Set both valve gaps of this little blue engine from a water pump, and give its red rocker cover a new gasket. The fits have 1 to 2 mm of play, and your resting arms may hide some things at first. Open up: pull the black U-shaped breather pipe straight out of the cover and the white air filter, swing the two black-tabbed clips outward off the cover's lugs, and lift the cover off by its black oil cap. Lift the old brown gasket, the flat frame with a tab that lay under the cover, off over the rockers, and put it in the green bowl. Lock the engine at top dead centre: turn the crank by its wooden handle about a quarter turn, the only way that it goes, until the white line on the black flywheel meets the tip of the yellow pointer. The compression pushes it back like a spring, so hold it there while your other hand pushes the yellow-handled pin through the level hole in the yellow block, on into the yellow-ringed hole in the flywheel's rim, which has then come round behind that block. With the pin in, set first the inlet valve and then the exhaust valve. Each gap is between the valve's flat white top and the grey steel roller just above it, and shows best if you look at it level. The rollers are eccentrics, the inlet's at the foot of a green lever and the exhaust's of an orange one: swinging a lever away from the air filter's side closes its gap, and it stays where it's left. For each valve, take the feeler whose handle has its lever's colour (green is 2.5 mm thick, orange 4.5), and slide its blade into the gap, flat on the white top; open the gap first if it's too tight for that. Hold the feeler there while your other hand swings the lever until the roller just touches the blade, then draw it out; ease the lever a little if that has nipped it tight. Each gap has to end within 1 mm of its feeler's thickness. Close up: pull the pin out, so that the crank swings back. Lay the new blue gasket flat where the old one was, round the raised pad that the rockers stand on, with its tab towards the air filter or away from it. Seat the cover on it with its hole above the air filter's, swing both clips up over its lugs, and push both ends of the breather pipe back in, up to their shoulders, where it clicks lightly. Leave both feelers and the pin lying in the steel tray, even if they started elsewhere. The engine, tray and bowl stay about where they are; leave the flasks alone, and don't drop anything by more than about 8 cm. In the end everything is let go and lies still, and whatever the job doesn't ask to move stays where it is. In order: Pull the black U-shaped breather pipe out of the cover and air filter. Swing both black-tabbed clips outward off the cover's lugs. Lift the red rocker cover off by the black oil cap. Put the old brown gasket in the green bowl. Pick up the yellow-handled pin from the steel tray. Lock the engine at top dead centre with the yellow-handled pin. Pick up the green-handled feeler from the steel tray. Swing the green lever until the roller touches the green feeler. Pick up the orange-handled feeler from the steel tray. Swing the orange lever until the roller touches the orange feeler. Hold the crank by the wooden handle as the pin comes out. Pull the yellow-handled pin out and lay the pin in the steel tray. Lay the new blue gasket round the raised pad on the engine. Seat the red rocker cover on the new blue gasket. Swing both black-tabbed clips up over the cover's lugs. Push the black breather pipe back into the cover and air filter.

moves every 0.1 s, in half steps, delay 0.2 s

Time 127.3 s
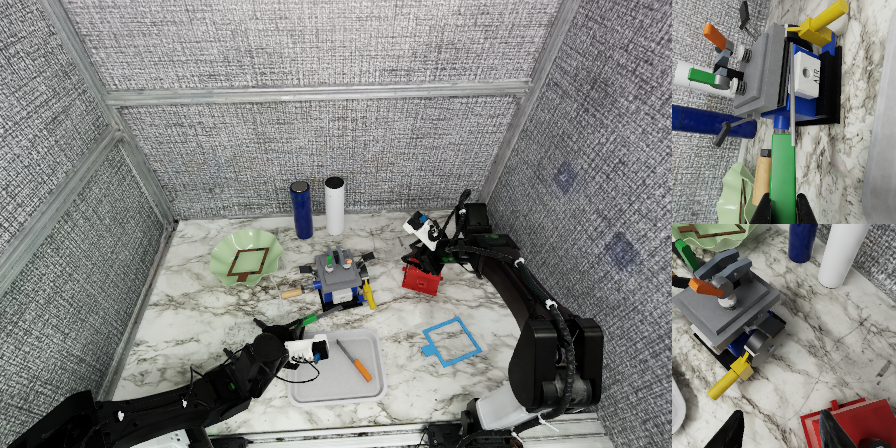C547 R547670382437563545556498583044 L477690342541540582523582448014

R581494490504530508500 L509510474473526486490
R569496488504526506500 L511508475473526486490
R541492490504516504500 L513506475471530486490
R514488493506506504500 L516504473467532484490
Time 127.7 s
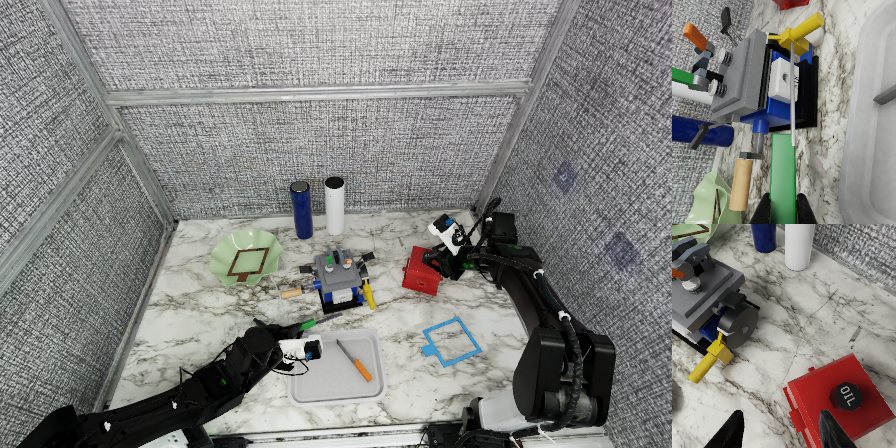C547 R563671381444562555570501571044 L477692340550547573523574436014

R498488494506502504500 L518502469465538484490
R494488492506500504500 L520504461463542484490
R494490492 L518508459459544486490
R494488492 L516512457457546490490
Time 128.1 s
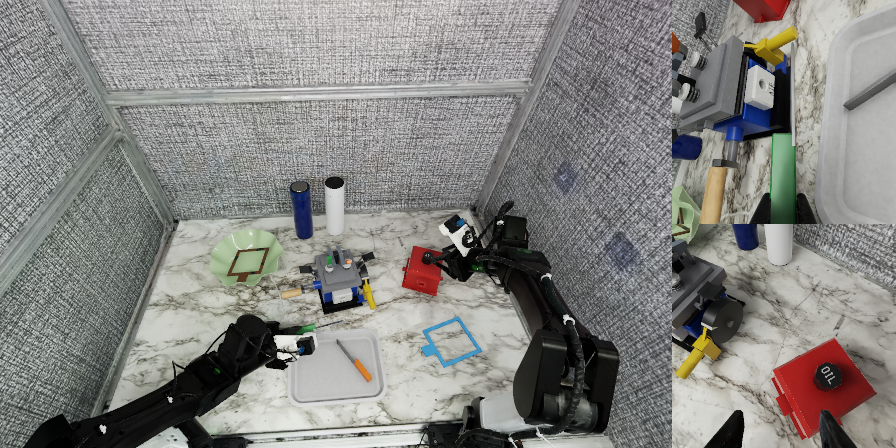C547 R566671381446562557573501568044 L477693339561554558520560423014

R492488494 L515514455456546492490
R494490496 L515512453456546492490
R496496498 L513514449456546494490
L509516448454544495490
